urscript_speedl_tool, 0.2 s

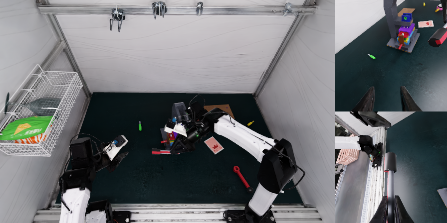R 29 672 346, -74 58 -34, -1 50 87, 11. L -183 670 346, 51 53 68, 67 25 -70, 43. Camera 877, 1 77 64, 100 -1 0

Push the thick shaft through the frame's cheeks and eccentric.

speedl(in_tool([0.004, 0.001, -0.030, 0.11, 0.08, 0.60]), a=5) # right
rq_move(255) # right
speedl(in_tool([0.023, 0.003, 0.007, 0.03, 0.35, 0.59]), a=5) # left
rq_move(137) # left
